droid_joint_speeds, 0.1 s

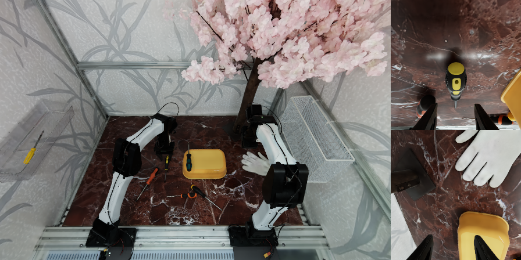R joints 0 98 89 -62 0 93, 387 -308 178, 32 1 -95, -95 6 -32, 49. L joints -26 141 127 -91 7 -24, 368 104 54, -29 -1 -96, -1 -100 1, 45. Camera -125 -60 888, 64 0 -77, 0 -100 0

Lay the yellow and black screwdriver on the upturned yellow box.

[0.00, 0.00, 0.00, 0.00, 0.00, 0.00, 0.47, 0.00, 0.05, -0.06, 0.08, 0.00, 0.00, 0.51]
